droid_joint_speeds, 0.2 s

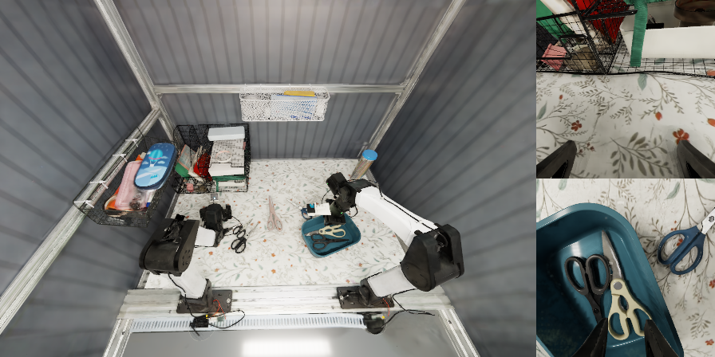R joints 16 91 70 -65 -9 -68, 271 -196 107, 2 18 -98, 100 -10 0, 32. L joints -5 100 25 45 -20 0, 391 322 33, 84 26 -47, 21 -96 -17, 90. Camera -51 59 798, 63 -1 -77, -2 -100 -1

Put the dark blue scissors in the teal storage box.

[0.28, 0.78, 0.84, 0.10, 0.14, 1.39, 0.58, 0.00, 0.00, 0.00, 0.00, 0.00, 0.00, 0.00]
